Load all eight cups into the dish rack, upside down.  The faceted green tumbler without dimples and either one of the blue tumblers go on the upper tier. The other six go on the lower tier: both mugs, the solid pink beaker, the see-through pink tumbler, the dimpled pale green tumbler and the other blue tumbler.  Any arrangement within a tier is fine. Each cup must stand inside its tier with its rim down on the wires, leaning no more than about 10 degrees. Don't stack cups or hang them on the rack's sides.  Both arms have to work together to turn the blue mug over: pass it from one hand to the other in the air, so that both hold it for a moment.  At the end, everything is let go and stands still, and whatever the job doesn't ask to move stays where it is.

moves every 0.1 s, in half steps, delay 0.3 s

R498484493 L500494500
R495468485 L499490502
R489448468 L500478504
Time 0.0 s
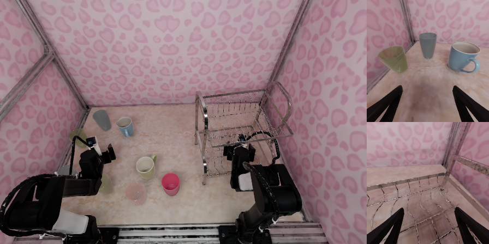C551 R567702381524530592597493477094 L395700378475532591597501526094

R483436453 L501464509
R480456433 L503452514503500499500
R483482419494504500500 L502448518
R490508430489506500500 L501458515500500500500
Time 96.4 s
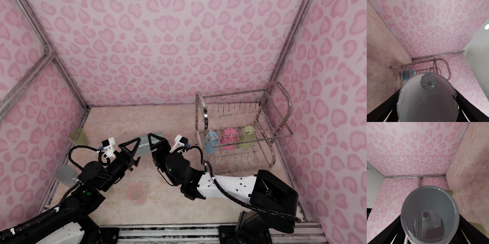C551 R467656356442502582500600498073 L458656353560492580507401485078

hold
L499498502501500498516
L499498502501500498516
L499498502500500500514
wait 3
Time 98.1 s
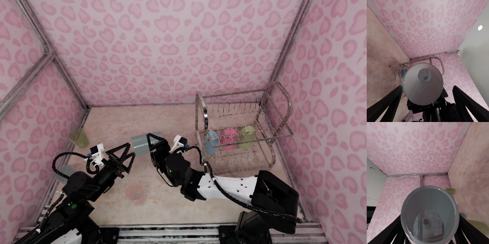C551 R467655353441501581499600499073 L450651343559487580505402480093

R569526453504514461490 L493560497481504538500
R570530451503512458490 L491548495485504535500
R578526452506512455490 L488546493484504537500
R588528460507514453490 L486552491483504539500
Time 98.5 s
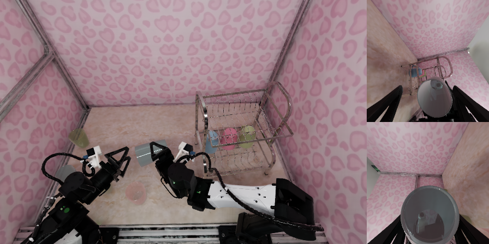C551 R473655344444507583513599500073 L447657342558500581521403486093

R582534469506514455490 L486550491484504537500
R588536477509514452490 L483554487481506538500
R592538481511514449490 L479556488481506540500
R587538486509512452490 L482552487482504536500
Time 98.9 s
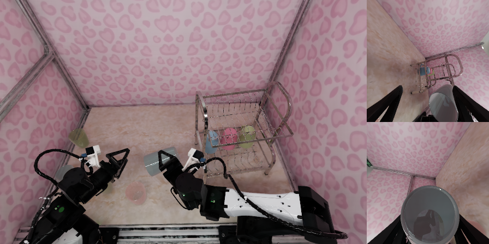C551 R483655336449512585529596503073 L445660342557512581535407490093

R592534490509512452490 L482554485480506535500
R594536495510514450490 L480560484478506536500
R589540497508512452490 L477556487478506535500
R591542502506512451490 L478554485480506535500
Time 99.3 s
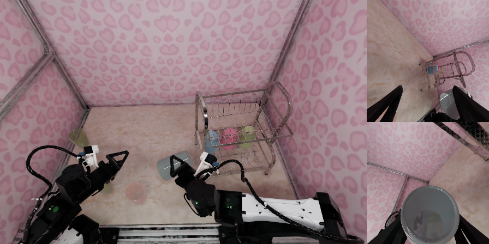C551 R495656333455516588545589507073 L442663341554524580549413493093

R595544508506512449490 L477554483480506535500
R600548512504514448490 L477552481478506535500
R603548515502516449490 L473550481478506535500
R599546514499514452490 L473550481478506535500
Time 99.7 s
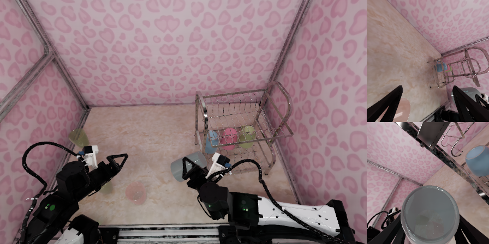C551 R509658333462518591560579510073 L438668340550538578563422498093

R595550514496512454490 L472550479478506535500
R566548508495504462490 L480546480481506527500
R561548504493502463490 L474546479481506529500
R562548504490502464490 L467546481480504531500
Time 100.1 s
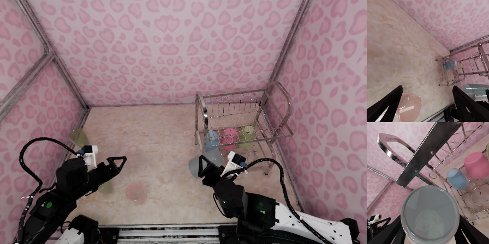C551 R523659336474519595571570505073 L435670340545548576572431501093

R565544503490504469490 L465544480480504531500
R571544503489506466490 L462546477477504534500
R566548501488504463490 L457550473474506540500
R545544500488500470490 L464544476477504534500
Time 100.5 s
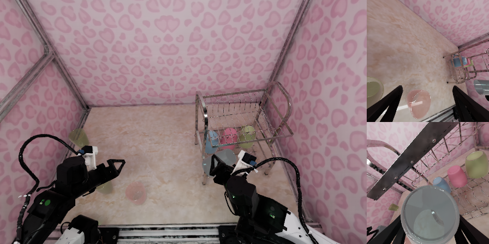C551 R539663339487523596581558497073 L431674338539557572581442503093

R542542501489500468490 L457546473476506536500
R541538505489500466490 L449548470474506540500
R560536510488508463490 L440548467472506545500
R565532514489510462490 L439548462469508548500
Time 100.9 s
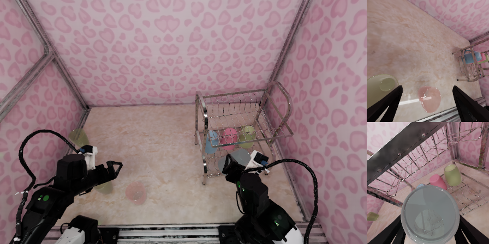C551 R550667340498527596588545489073 L427677337532567567589454504093

R561526514491506462490 L439546458465510547500
R555522519493502463490 L440544456466508545500
R533512519495496473490 L452540458470508536500
R525504518498494478490 L459536457472508530500
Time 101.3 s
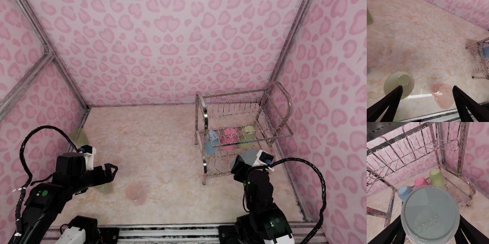C551 R563671341516531594592529475073 L420680335521576562595470505093

R521498519501494481490 L462532458474506524500
R526498516502498484490 L465528461474504522500
R525498514501498485490 L471528463476504519500
R512496513504496491490 L478526468477502515500
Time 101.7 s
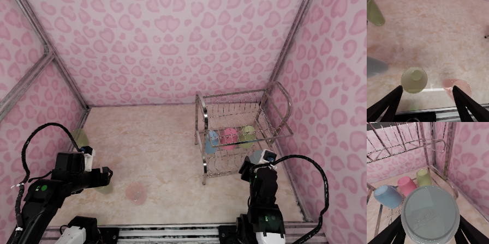C551 R572674342526534590594513468073 L414682333510583555599486503093

R508494512505496493490 L480524469478502513500
R507496509505496493490 L483522470481500512500
R510496508504498495490 L481520471481500510500
R514498508504500495490 L482520470481500510500
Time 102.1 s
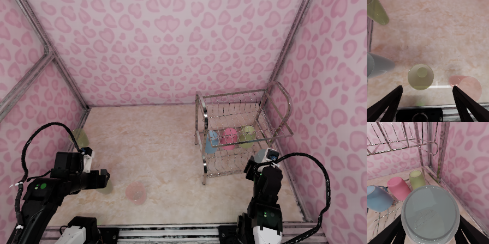C551 R577675343531533589594505465073 L411684331506586551600493501093

R512498509504500495490 L482520470479500509500
R512500509502500494490 L483520470479500509500
R506498507 L485520471480498507500
R502496507 L489520472483498506500
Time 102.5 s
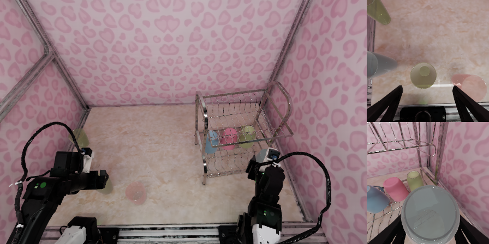C551 R580675344533532589593501465073 L410684330503587549600496499093

R498496506506498502490 L489520472483496504500
R498496506506498502490 L490518475485496505500
R498498506506498502490 L490518475485498505500
R498498506505498504490 L491516478486498503500
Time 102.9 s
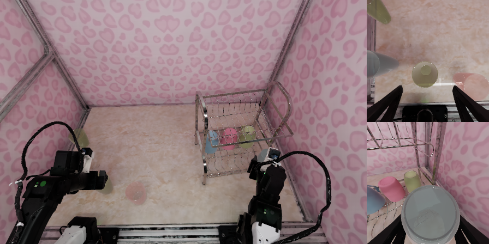C551 R581675344534532588593498464073 L409684330502588548600498499093

R498498506 L496514483489498502500
R499496504 L498510489493498502500
L500504496
hold
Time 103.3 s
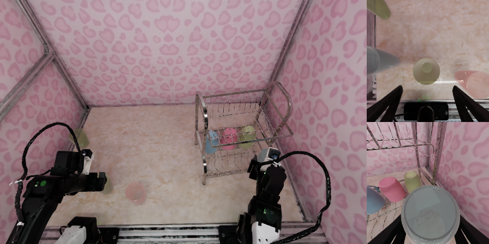C551 R581675344534531589594498465073 L408686328500590543600500500093

hold
hold
hold
R501508509500498500490 L501504509
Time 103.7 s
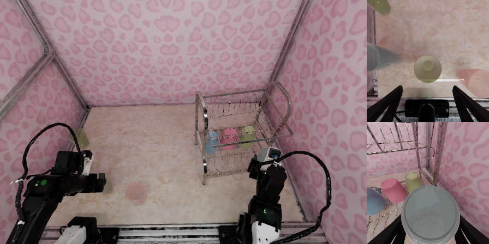C551 R581675345533531589594500465073 L408686327499591542600501500093

R501514520500494500490 L502508518
R503524537501488498490 L502516535
R505524549505484498490 L503524550504500500500
R503518567508478495490 L502534563507500498500
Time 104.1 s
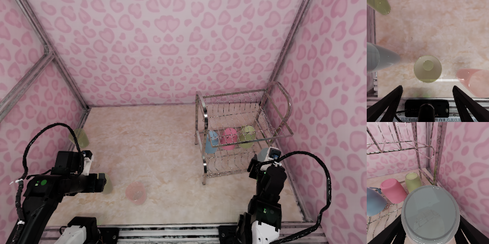C551 R581675345533531589594500465073 L408686327499591541600501501093

R498506578514474492490 L499542570509500499500
R493494587516474491490 L500548562509500499500
R491490582519478490490 L500548551511502498500
R489490562516482491490 L499538536511502498500
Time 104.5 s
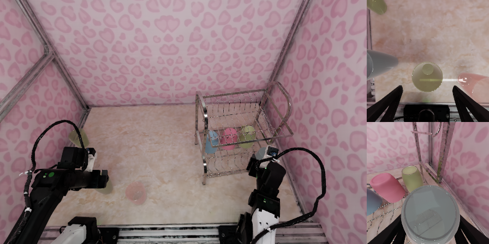C551 R583684352527536589595503470073 L408691332499592539600501501093

R488500536514488492490 L499530519511502498500
R490494520516492491490 L503522510509502499500
R491500512514494492490 L503522499507502498500
R493506508509494493490 L503518497505502498500
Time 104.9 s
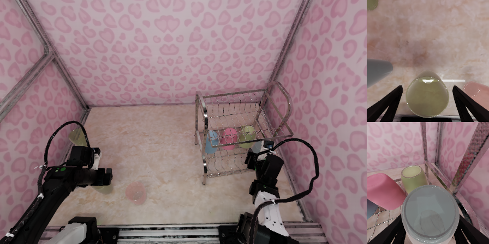C551 R583690364519535592598504479073 L407700338499592539600501502093

R493502508508496495490 L503514497505502498500
R493502506507496494490 L503514497
R493508502504496495490 L504514495
R493512502 L504514495
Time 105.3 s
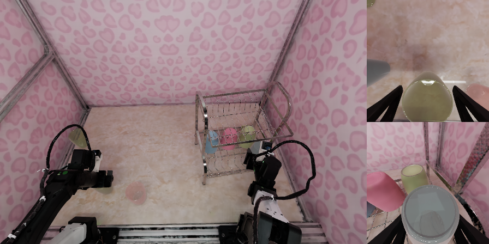C551 R583692365518531593598503480073 L407702337499592539600501502093

R492518499 L504514495
R492520499 L504514495
R493518497 L503510499
R493518497494498500490 L504506501
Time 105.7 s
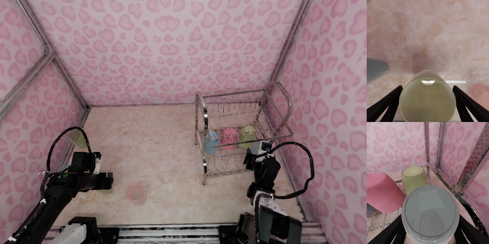C551 R583692365518527595598502481073 L407704335499592540600501502093

R493518495492498499490 L505504504
R493518495491498501490 L503504503
R493518495491498501490 L503504503
R493518495493498502490 L503504503
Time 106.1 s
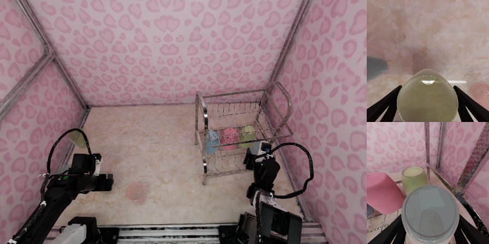C551 R583693365518525595598502481073 L407705335499592540600501501093

R493518495493498502490 L503502503
R493518495493498502490
R495518496493498502490
R495518496493498502490
R497518497494500504490
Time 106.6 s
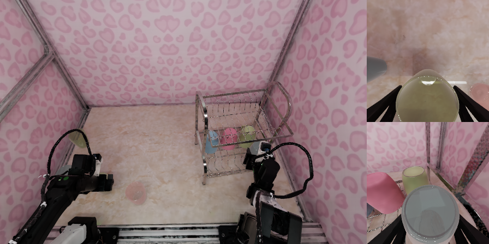C551 R582693366518525595598501481073 L407706335499591541600501501093

R498516495494500504490
R498516495494500504490
R498516495494500504490
R497516497494500504490
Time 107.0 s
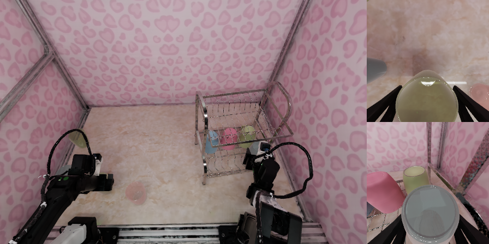C551 R582693365518525595598500482073 L408706335500591541600500501093

R497516497494500504490
R497516497495500502490
R499514497495500502490
R499514497495500502490
R499514497495500502490
R499514497495500502490
R499514497
R499514497
R499512497
R499510497
R499508497
R499510497
R499510497
R499510497
R499508497
R499508497
R499510497
R499508497
R499508497
R499508497497500503514 L500500500499500502460
R499510497497500503513 L500500500499500502460
R499510497497500503512 L500500500500500500460
R507464511512502496500 L500500500500500500460
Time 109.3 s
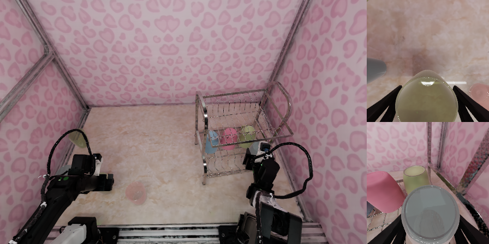C551 R582693365518526595598500482073 L408706335500591541600500501084

R507466511512502496500 L501500498500500500460
R507466509512502496500
R506454502512502496500 L500496500
R506440496512502496500 L500490500
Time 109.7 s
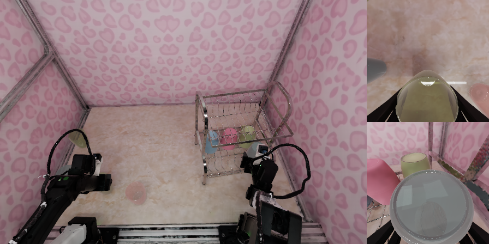C551 R581699364516533593598501482084 L408706335500591541600500501076

R503430482510502495500 L503472503501500498490
R503420475514502492500 L507454505501500496490
R502406473514506490500 L522428515508498486490
R504398472512512490500 L537412527515494478490
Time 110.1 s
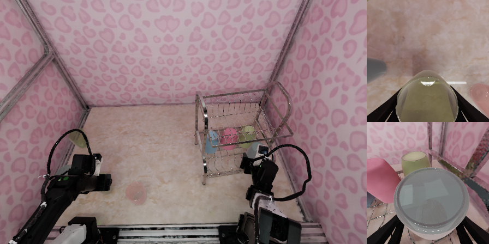C551 R580698362516535592598503482085 L408706335500591541600500501076

R504396465508514490500 L553424529516494468490
R504396456506518489500 L560440527517492461490
R491410443506518500500 L564454524515492459490
R479424437508518507500 L566454529518492458490
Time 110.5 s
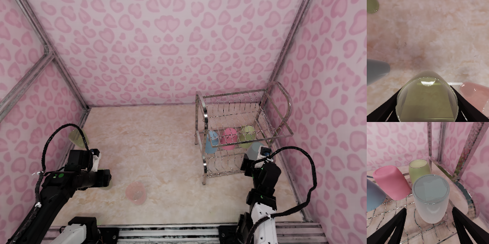C551 R578690356517534592598504480085 L410697337503589545600495502076

R488442453508516507500 L551456530519494467490
R484456464512514519500 L551454534522494465490
R479462471517514530500 L554454537521494461490
R465452474524512539500 L564452539523496455490
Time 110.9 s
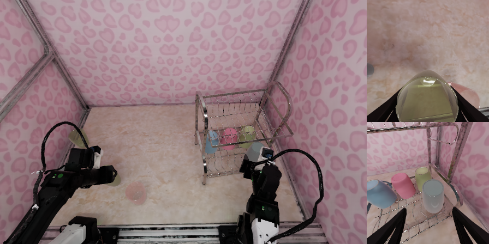C551 R572680346520534592597508476085 L419692339518585549597477505076

R464446482531512544500 L569452539522496453490
R470446489531514548500 L569450537522498453490
R472442496532516551500 L569446537523498451490
R466440504532514552500 L565440537525498452490
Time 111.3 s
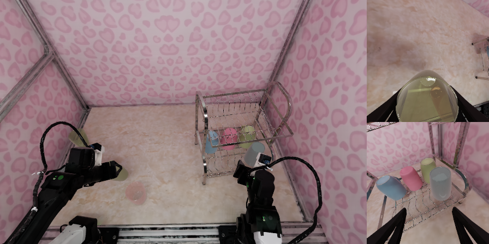C551 R566683342514540590594523475085 L425689342528579554593463506076

R460438510531512554500 L565438537525498450490
R451434516531510554500 L563432537525498450490
R444430519528510556500 L561430536525498452490
R462430522528512545500 L548436531521500461490
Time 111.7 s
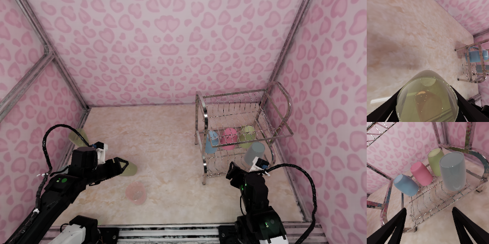C551 R555684340501540591585548478085 L434685345542568560582443506076

R459424523531514544500 L543434527522500464490
R453414523532514546500 L541436526522500464490
R438414522532508546500 L542438524522502465490
R435412520529506547500 L542436524522502464490
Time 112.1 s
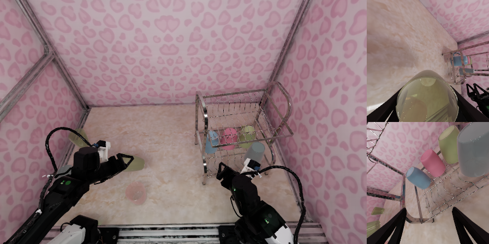C551 R545685339491541591576561479085 L440681348551558564572431505076

R435404520530508552500 L540432524524502464490
R425398517529506554500 L541432522522502464490
R447400516529508549500 L533440519521504472490
R447394516528506551500 L532436518521504472490
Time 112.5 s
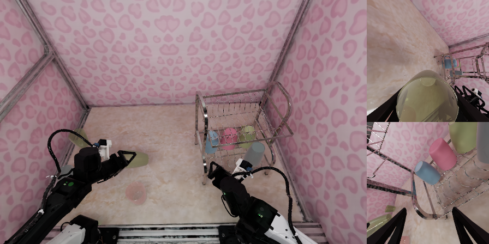C551 R534684339483539591569570483085 L444678350556548567562422503076

R441388514526504555500 L532436516520504469490
R421388511523500558500 L537434514522504465490
R440396512520502548500 L530440511519504471490
R441394514519502552500 L528436511521504472490
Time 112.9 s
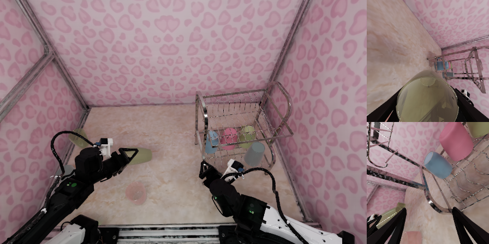C551 R523681339476534591560579486085 L447675352561539569553415501076

R436390512518500556500 L528430511522504470490
R417388510517494558500 L531428508522504465490
R434400510516498549500 L526436505519504471490
R434396510516496553500 L522434504521504472490
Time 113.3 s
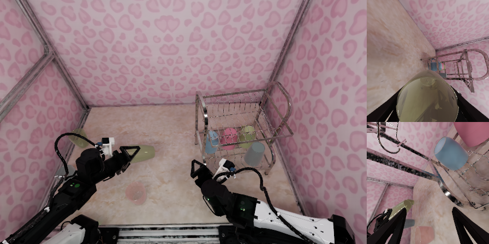C551 R513677338468531590551585489085 L451672353564531570544410499076

R426392509516492555500 L522430504522504470490
R409384509515488561500 L525428501522504465490
R429390507514490552500 L521434501519504471490
R431390508514490552500 L517432500521504472490
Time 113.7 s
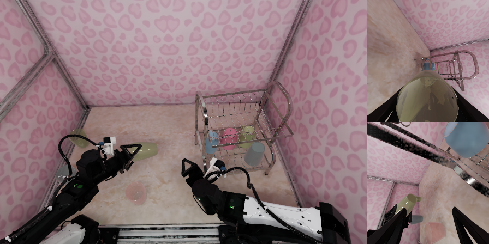C551 R503675338461528588542590490085 L454668353568522570534406497076

R435388508514490552500 L515432501521502474490
R430388510514490552500 L514434497521504474490
R437396508516490549500 L514438497520502475490
R457400505516492542500 L509444499519502479490
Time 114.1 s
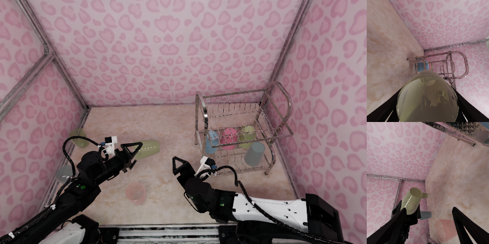C551 R491671339453523585530595491085 L456665353570512570523403494076

R464400506517494541500 L507446498517502483490
R467400507517494541500 L504448500517500483490
R467404509516494538500 L505450498516500485490
R469408508516496536500 L505452498516500485490
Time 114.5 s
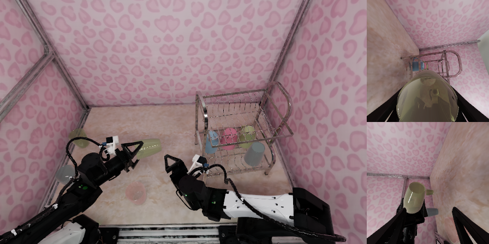C551 R485670339448520583523597491085 L458663353572507569517402493076

R473406509516496536500 L503454497516500487490
R475406510517498534500 L503456499516500487490
R475404510517498534500 L503456499516500487490
R481406512515498533500 L503456499516500487490
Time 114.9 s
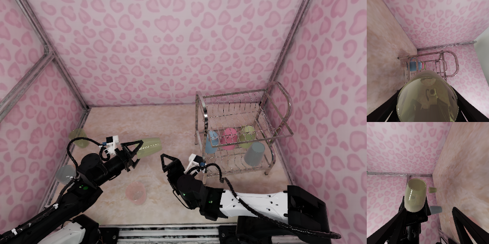C551 R480668339444516581517598492085 L459661353572504569513401492076

R486410510516500532500 L503458499515500489490
R492412510515500529500 L503460497517500489490
R495416509515502527500 L501460498516500491490
R496416511515502527500 L501462498516500491490
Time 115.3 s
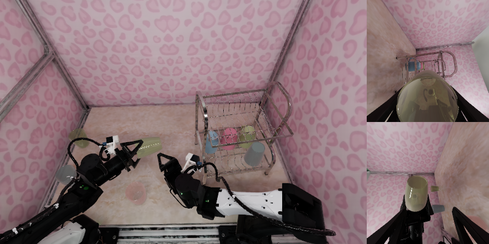C551 R478667339442514580514599492085 L459660353573502569511401492076

R495416509516502525500 L500464500514500492490
R497424507514502525500 L500470500511500493490
R500442506512502519500 L500478500508500496490
R502462505510502514500 L500486500
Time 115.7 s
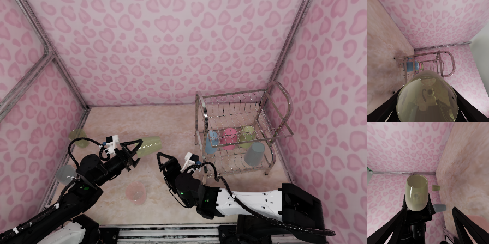C551 R477665339441512580512599493085 L459659352573499569509401489076

R503474503507502509500 L500492500
R502484501504502506500 L500494500
R502492501
hold
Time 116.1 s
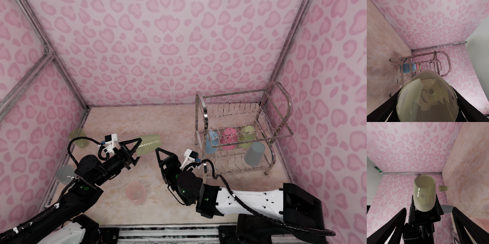C551 R476657340441503581503600499085 L459656352573495569507401485076

hold
hold
hold
hold
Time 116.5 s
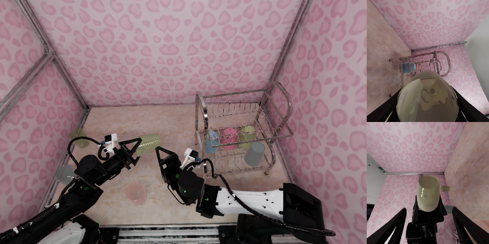C551 R476656340441501581502600500085 L459656352573495569507401485076

hold
hold
hold
hold
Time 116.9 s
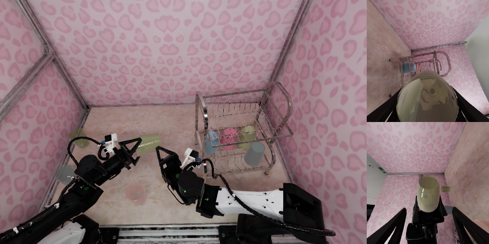C551 R477656340442501581502600500085 L459656352573494569507401485076

hold
hold
hold
hold
